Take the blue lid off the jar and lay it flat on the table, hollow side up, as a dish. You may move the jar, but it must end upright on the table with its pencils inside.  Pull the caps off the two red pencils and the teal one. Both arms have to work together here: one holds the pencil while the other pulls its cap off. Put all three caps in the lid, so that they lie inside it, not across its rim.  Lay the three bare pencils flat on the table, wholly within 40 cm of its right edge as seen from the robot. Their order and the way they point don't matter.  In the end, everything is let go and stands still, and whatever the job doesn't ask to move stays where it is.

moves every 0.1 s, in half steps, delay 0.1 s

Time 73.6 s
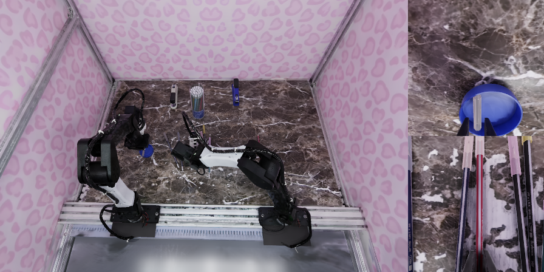C560 R482738359495585552600502507005 L420732367500600503600500495015

R516512489495498493496
R516514489494498491496
R516512489495498493496
R516512489495498493496
R516514489494498491496
R516512489494498491496
R516512489495498493496
R516512489495498493496
R516514489494498491496
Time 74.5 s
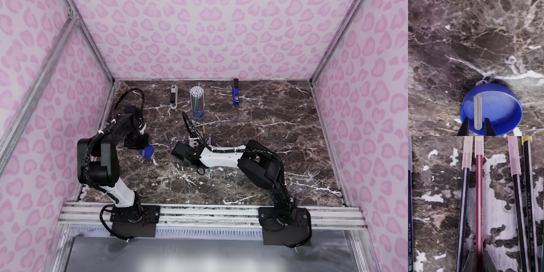C560 R482738359495585552600501507005 L420731367500600504600500495015

R516512489495498493496
R516514489494498491496
R514512489495498493496
R513510492495498493496
R509506494497498494496
R505504495497498496495
R502498498500500500495
R498492500
R496486501503500504495
R496478503
R496476503
R497474505503500506495
R497474505503500506495
R495474505503500506495
R494476503503500506495
R494474503503498506495
R494474503503500506495
R494474503503500506495
R494476503503500506495
R494476503503500506495
R494476503503500506495
R494478503503500506495
R495480505505500505495
R497484509505500503495
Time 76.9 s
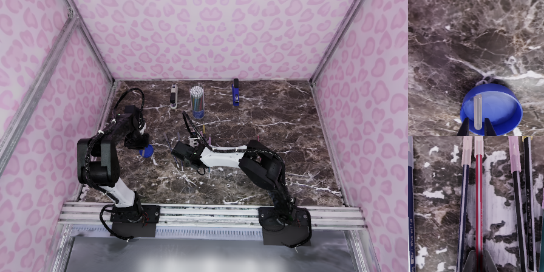C560 R482737358494587550600502508005 L420731367500600504600500495015

R497486509507500503495
R495490509507500503495
R497492509
R497494509
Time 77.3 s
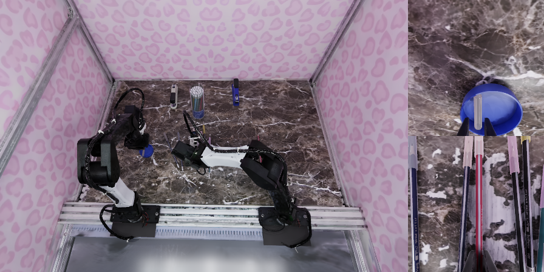C560 R482736358493586550600503508005 L420731367500600504600500495015

R497494509
R499496506
R499496504
hold
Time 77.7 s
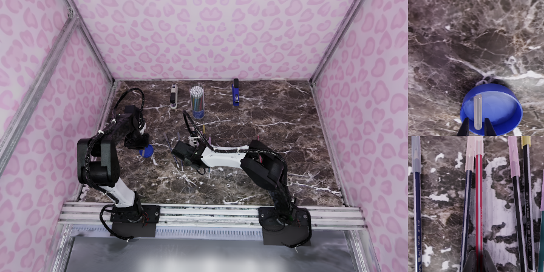C560 R482736358492585552600504508005 L420731367500600504600500495015

hold
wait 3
R498494500
R498486500500500502495
R496470503503500506495
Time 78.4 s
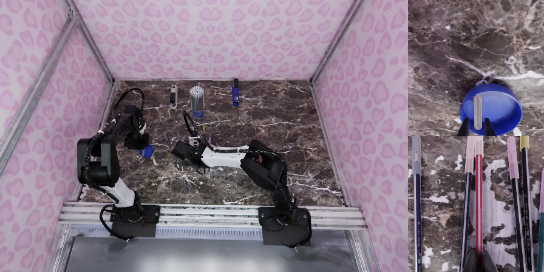C560 R482735359493585552600504508005 L420731367500600504600500495015

R494454503504500510495
R492444503506500513495 L504500499500500498500
R492442501506500513495 L506498501501498496500
R497456496502498512495 L524492500502496488509
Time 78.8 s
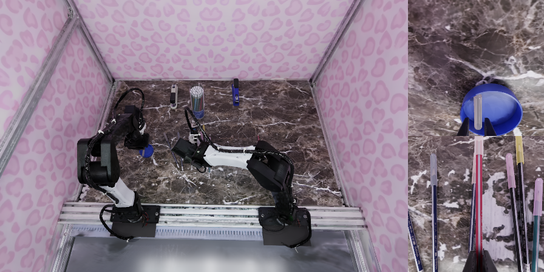C560 R481728359487583555599510508005 L420731367500600504600500495015

R503470493500496510495 L541486501501494480509
R508488486495492509495 L563476501501490469505
R507498481491488510495 L582466502504488461500
R505504479490486512495 L593462500503486455500
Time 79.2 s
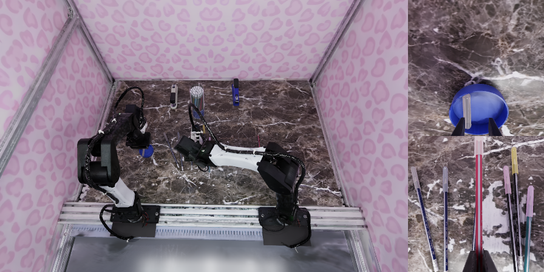C560 R482721359482581557598514510005 L424730368507600504600493498024

R503504479490486512495 L597458500502484453500
R499502480490486514495 L598452502504484451500
R496500478490484514495 L600448503505484448500
R496500478491484516495 L600446503505484448500
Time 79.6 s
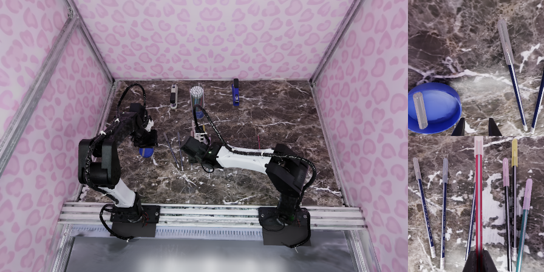C560 R484721356476581553597519515005 L437727368526597505596474505024

R498500478491484516495 L600446505505484448500
R496500478489484516495 L600448505505484448500
R496498478488484514495 L600452503505484448500
R494498479490484514495 L595454500503484449500
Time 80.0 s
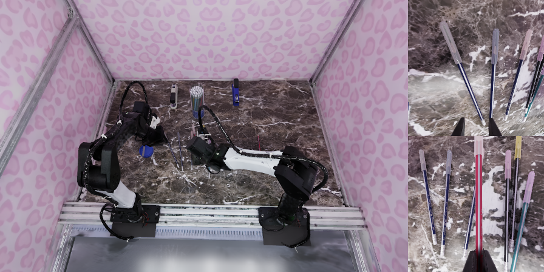C560 R487720353469582549595524519005 L450721370545589510588454511024

R494500479490484514495 L587456501504486453500
R493502481492486512495 L572460504505488459500
R492502487492488512495 L561462504506490464500
R490502490493490509495 L551466503505492469500
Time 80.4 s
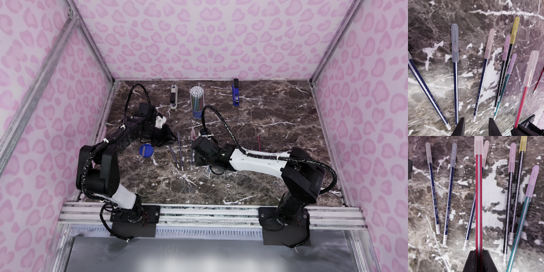C560 R488719350463581545593529523005 L461717370559579514578439517024

R490502491493490507495 L547466502506494473500
R490502491493492507495 L541470501506496475500
R490504491495492507495 L534472498506496477500
R492504491495494507495 L528474497505498481500
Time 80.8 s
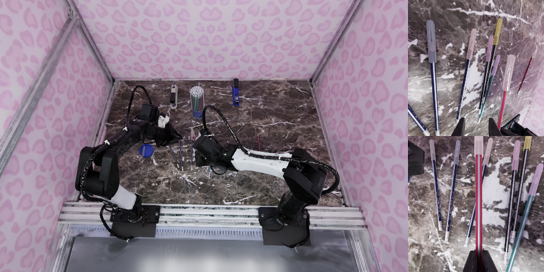C560 R488719350461581543592531525005 L466715370566574517571432520024

R491504493495494505495 L528474497505498483500
R489502494495496505495 L528474497507500483500
R489502496495496505495 L530474495507500483500
R489502496495496505495 L524478496506502485500
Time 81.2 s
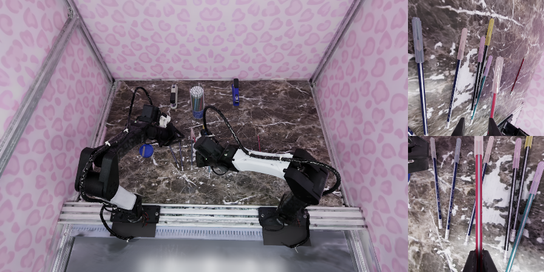C560 R488719349460581542591532526005 L469714371569570518567429522024

R491502497497496505495 L518478497506502487500
R494502499 L513480496506502489500
R496502499 L511484494507502491500
L509484494507504491500
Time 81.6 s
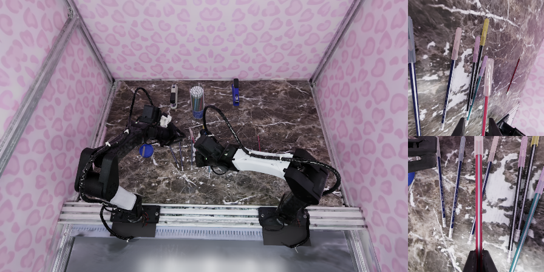C560 R487719349457581540590534527005 L470713371570569519565427522024

R500504500 L509484492507504491500
R502504500 L509484494505504493500
R502504500 L506490497503502495500
R502504500 L504496499
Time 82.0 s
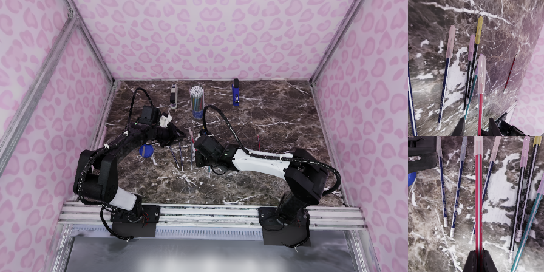C560 R487719349457581540590535527005 L471712371572566520563425520024

R502504500
R502504500
R502504500
R502504500
R502504500 L503506506
R502504500 L506510513
R502504500 L514522532
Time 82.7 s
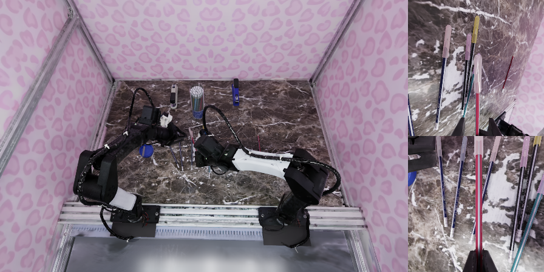C560 R487719349457581540590535527005 L472711371573565520562424519024

L521534549
L532540555
L538534556
L534522545506498501500
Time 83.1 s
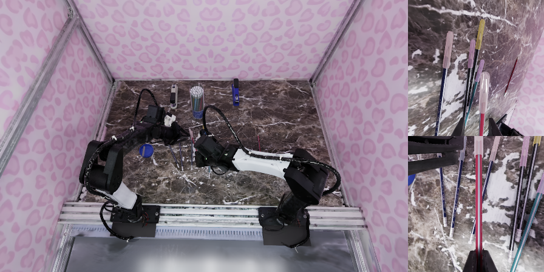C560 R487719348457581540590534527005 L475717374573566517562425521024

L525516540506496501500
L512508533507496503500
L505504530507494503500
L500504524505496503500
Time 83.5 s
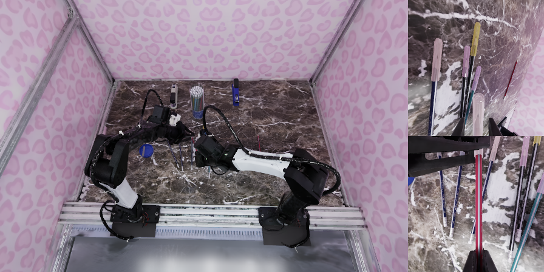C560 R487719348457581540590534527005 L479719377574565517562424519024

L498504523503496504500
L497506519503496504500
L497506519503496504500
L497506517501496504477
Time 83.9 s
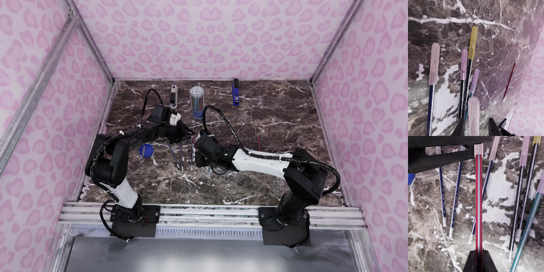C560 R487719349457581540590534527005 L480719378574564518562423519024

L498504512501498504477
L497502507500498502492
L496502503500498502493
L496502503500498502493
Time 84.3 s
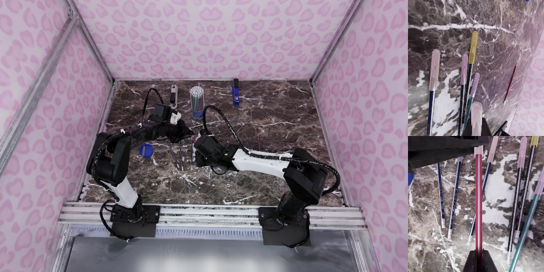C560 R487719349458581541590534527005 L480720379574565519562424519008

L498502500500498502493
R499500494 L498502500
R500500490 L498500502
R505498483 L497500505
R508496474 L497500507
R512494463 L499498506
R515490455 L498496511
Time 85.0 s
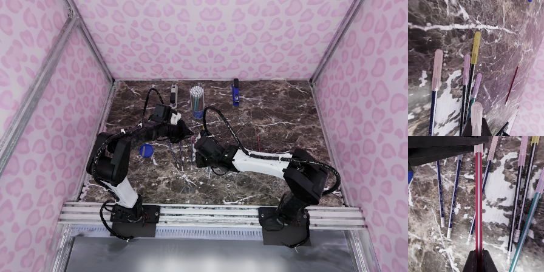C560 R488720348458581541590533528005 L480721379572566519563425519008

R516486451 L500494510
R516484449 L500492510
R517484444 L499494508
R519484444 L501494506
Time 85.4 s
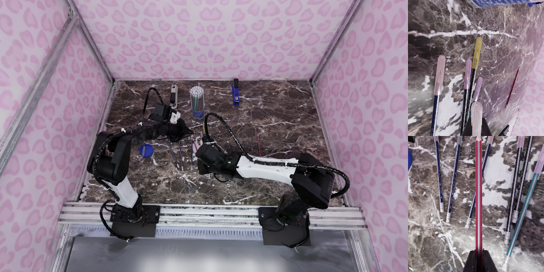C560 R490720340458581540590533528005 L479720381572567521564426520008

R532486460500506500495 L499496504
R547488480502512498495 L498500502497504496493
R568494505503516495495 L485504496496508503493
R584498518505516491495 L474504488495510509493
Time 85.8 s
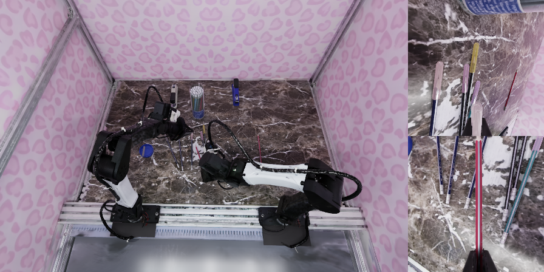C560 R494720333458582539590532528005 L479720383571566522564425520008

R590500527504516489495 L464506482496512513493
R593500533506516487495 L453510474493514519493
R591502531506512487495 L444514467492516526493
R592506529506510485495 L437512464493516530493
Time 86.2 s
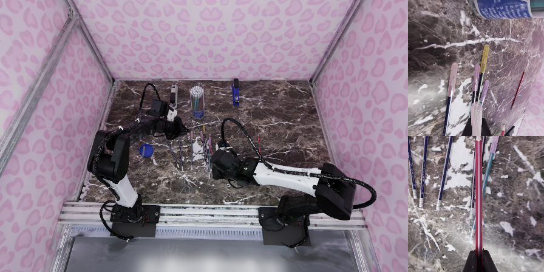C560 R507721337465584542594528520005 L474720383567572519569430519008

R592506529506510485495 L432512461493518532493
R592504529505508483495 L430512457493518532493
R590504527505508483495 L430508457493518532493
R590504525505506483495 L430504457493518532493
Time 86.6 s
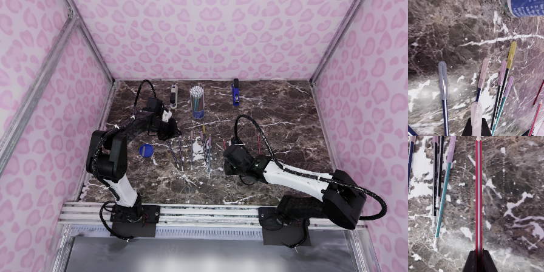C560 R521724342475585546597522513005 L464723380556582514580443517008

R589506523503506483495 L432500457493520532493
R587508524504506485495 L432498459495520529493
R585506524504504485495 L430496459495520529493
R583508522502504486495 L430496457493518532493
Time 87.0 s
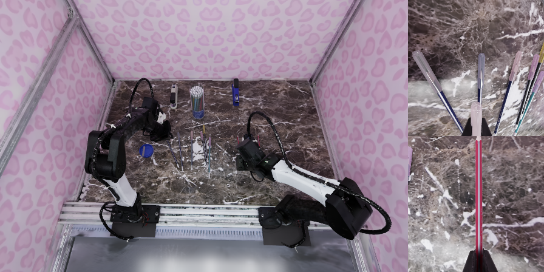C560 R536726347485586549599514506005 L454725377543590508589457513008

R579504523502502488495 L432494459493518532493
R579506523504502487495 L432494459495518531493
R579506523504500487495 L428494459495518531493
R573504526506500487495 L428494459493518530493
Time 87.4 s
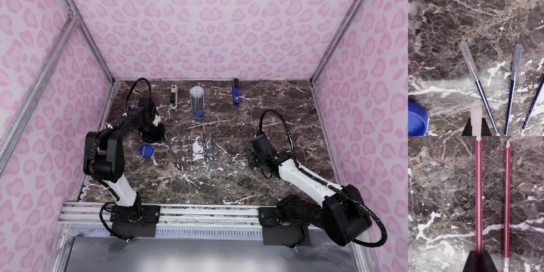C560 R551728351495587549600507499005 L444726374528596504596472508008

R563516526507498491495 L419498455492518534493
R557530523507496493495 L413500452490520538493
R535528516505494495495 L432498457491516530493
R519524515506492499495 L446504456490514524493
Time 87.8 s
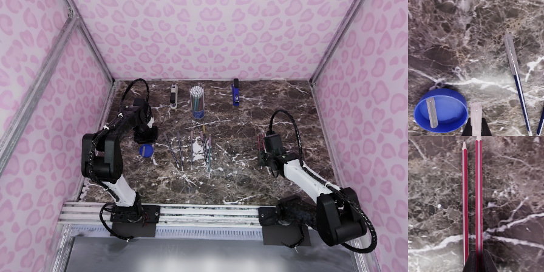C560 R563733353502588548600500495005 L432726372512599502599488503008

R505520517508492501495 L456514455489514520493
R503516516509494503495 L466524457488512514493
R502512512507496503495 L476526464491508510493
R500502510505498503519 L488518476495506505493
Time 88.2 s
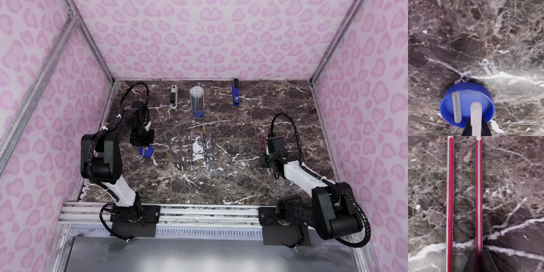C560 R566738354502587550600499497005 L426729369501600499600499498008

R499498506502498502519 L494514479496504501493
R499496504502498502515 L497508482
R498492502 L498506478494504499493
R496474501 L498506478494504499493
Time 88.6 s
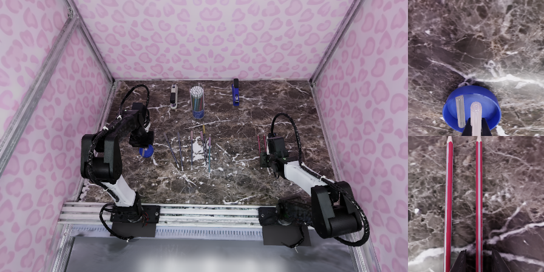C560 R566738355502586551600500497023 L425730369499600500600501497008

R496458501 L498506476494504499493
R471444497 L500506476493504497493
R444436495 L500502478493502497493
R446450491 L502496486
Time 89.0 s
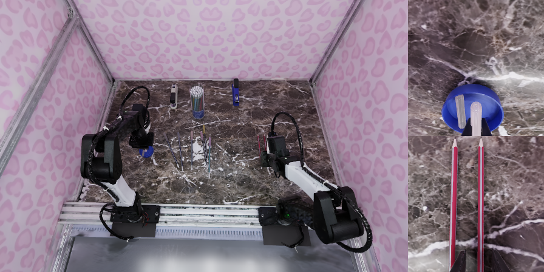C560 R563734354500586551600500499024 L425731367499600498600501496008

R448470482498508502500 L503494491
R448482480498514502500 L503496493
R432484481501512504500 L501498496
R426484484503514504500 L501500496
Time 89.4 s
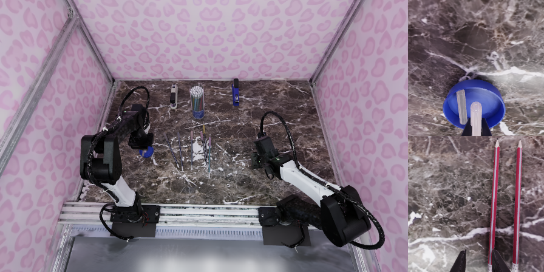C560 R552731351497587550600501504024 L424731366499600498600501496008

R427484488505518503500
R427482490505520503500
R427482490507520505500
R427480490507520505500
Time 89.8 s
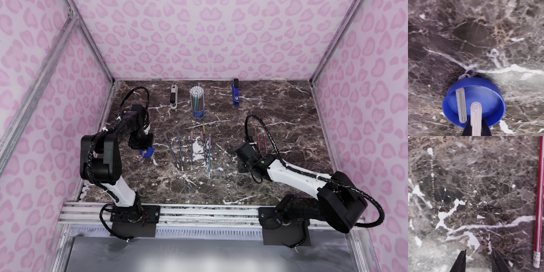C560 R538731346497587548600501505024 L425731366500600497600500496008

R427482490507518505500
R427482490507518505500
R427482490507518505500
R427482488507516503500
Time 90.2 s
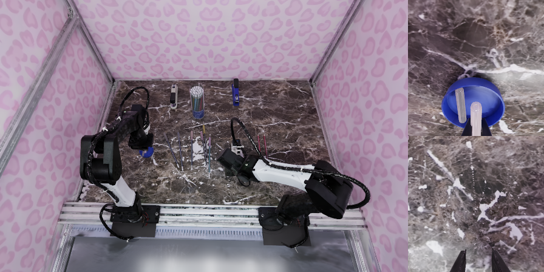C560 R524731343496587549600503502024 L425731366500600497600500496008

R425484488507516503500
R427486488507514503500
R433488489504514501500
R457488495504512501500
